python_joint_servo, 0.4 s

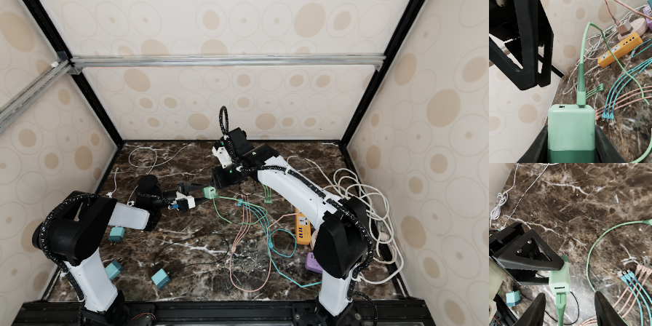R joints 37 107 98 -47 -15 15, 358 21 206, 27 54 -80, 51 -78 -36, 48. L joints -13 109 39 63 63 54, 350 70 148, 23 -97 -6, -67 -12 -74, 40. Camera -60 -58 798, 64 -1 -77, -1 -100 0
right.servo_j([0.653, 1.875, 1.719, -0.825, -0.265, 0.256])
right.gripper.move(0.048)
left.servo_j([-0.229, 1.906, 0.679, 1.094, 1.107, 0.948])
left.gripper.move(0.040)

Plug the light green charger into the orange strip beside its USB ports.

right.servo_j([0.668, 1.869, 1.689, -0.702, -0.277, 0.261])
left.servo_j([-0.229, 1.906, 0.678, 1.094, 1.107, 0.946])
left.gripper.move(0.000)
